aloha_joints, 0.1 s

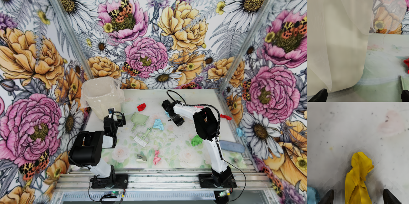R joints 32 131 99 -58 25 92, 402 -136 18, 21 -36 -91, -86 -50 0, 62. L joints 2 92 20 56 -2 -2, 395 319 113, 96 6 -27, 6 -100 2, 94. Camera -128 56 880, 64 0 -77, 0 -100 -1
[0.035, 1.598, 0.347, 0.982, -0.033, -0.036, 1.00, 0.556, 2.293, 1.723, -1.015, 0.435, 1.608, 0.67]

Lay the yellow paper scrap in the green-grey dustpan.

[0.035, 1.598, 0.347, 0.982, -0.033, -0.036, 1.00, 0.552, 2.297, 1.697, -0.978, 0.429, 1.604, 0.49]
